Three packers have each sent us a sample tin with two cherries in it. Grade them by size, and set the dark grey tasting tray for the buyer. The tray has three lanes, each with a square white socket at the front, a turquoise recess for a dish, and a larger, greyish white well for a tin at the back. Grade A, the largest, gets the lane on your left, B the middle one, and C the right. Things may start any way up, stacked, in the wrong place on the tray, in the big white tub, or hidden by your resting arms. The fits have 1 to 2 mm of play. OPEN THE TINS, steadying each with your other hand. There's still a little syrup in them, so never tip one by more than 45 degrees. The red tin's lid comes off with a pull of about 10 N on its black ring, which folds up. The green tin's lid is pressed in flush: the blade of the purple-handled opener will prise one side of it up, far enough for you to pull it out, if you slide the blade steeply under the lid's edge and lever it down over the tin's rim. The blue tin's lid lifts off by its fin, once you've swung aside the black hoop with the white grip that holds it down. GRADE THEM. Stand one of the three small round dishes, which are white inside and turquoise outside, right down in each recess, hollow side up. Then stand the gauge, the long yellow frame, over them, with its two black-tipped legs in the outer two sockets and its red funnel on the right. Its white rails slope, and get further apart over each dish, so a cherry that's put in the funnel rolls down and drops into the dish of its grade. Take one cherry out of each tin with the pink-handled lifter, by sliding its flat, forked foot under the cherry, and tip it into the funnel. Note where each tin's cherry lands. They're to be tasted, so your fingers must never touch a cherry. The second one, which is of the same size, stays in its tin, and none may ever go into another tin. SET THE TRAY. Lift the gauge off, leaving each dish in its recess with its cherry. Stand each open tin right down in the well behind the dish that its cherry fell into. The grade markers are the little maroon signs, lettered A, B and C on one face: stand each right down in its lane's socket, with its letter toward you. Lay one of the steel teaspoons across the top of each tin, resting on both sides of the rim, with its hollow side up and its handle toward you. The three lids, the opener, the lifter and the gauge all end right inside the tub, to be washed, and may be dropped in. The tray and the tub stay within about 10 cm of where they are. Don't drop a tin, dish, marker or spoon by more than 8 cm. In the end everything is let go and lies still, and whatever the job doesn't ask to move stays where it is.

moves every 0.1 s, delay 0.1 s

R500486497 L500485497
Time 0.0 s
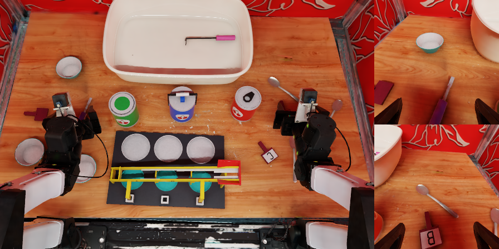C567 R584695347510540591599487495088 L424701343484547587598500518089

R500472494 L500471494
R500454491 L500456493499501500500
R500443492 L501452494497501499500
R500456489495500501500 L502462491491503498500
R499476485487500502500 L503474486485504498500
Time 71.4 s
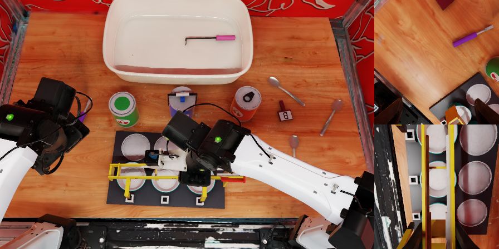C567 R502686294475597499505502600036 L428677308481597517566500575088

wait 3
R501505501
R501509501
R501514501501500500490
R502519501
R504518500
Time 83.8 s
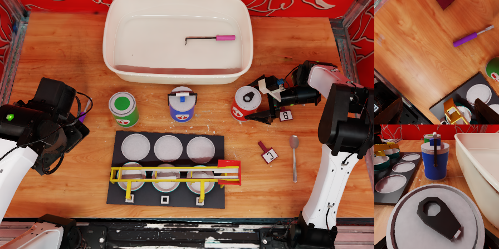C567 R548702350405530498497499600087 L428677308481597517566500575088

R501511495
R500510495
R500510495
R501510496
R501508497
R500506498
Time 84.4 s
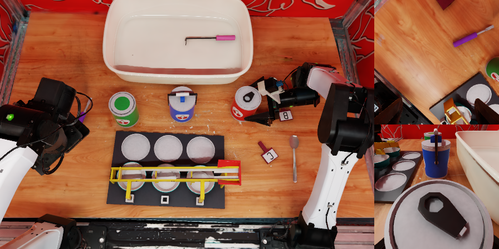C567 R548704350405531497497500600087 L428677308481597517566500575088

R500503498
hold
hold
hold
hold
R500500500500500500460 L500500500500500500460
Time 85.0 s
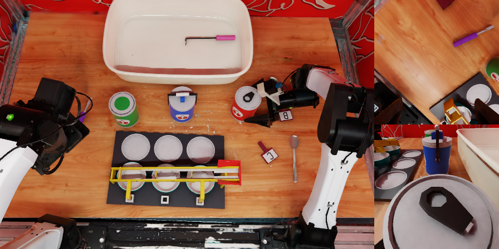C567 R548706349405531497497500600087 L428677308481597517566500575088

R500500500500500500460 L500500500500500500460
R500500500499500500460 L500500500500500500474
R500500500499500500460 L500500500500500500494
R500500500499500500460
hold
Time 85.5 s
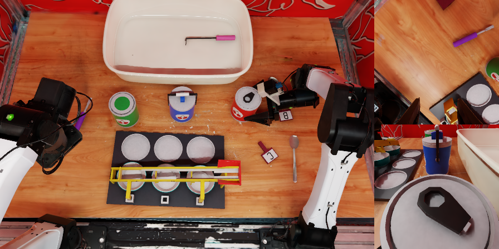C567 R548706349405531497497500600076 L428677308481597517566500575044

hold
hold
R500487499 L515499505502507500500
R499473499 L529498510505514500500
R499472499 L529498510505514500500
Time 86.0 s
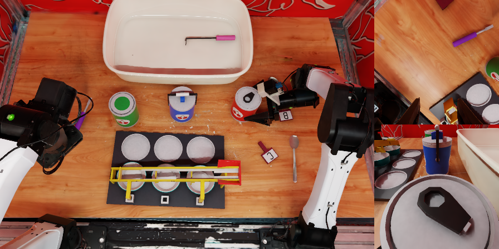C567 R548706349405531497497501600076 L430677308481597518569500573044

R492461495 L527498511506513500500
R485449492502501502490 L526498512506512500500
R481440489503502502490 L529498513507514501500
R471453491504501503490 L536499515508517501500
R464472495505501503490 L540498517509519501500
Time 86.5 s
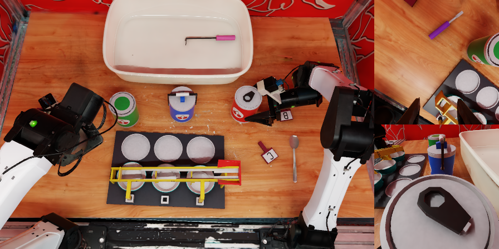C567 R547699346406533495496505600076 L440676310486595527581495559044

R471486500504502504490 L531499515507515501500
R476501506504503505490 L530498515507515501500
R481507514507503506490 L532497516507516501500
R483505515508503506490 L532497515507516501500
R485497513508501506490 L537496517508518500500
